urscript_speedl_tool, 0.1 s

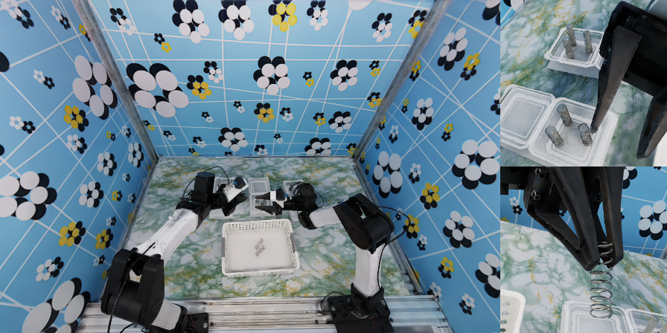R 40 714 439, -100 1 4, 3 -28 96, 34. L -21 676 437, 76 48 43, 43 12 -89, 15. Camera 878, 1 75 66, 100 -1 0

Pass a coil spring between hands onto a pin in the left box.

speedl(in_tool([0.005, -0.084, -0.018, 0.38, -0.55, -0.13]), a=5) # right
rq_move(160) # right
speedl(in_tool([-0.034, -0.101, 0.068, 0.34, -0.57, 0.17]), a=5) # left
rq_move(255) # left
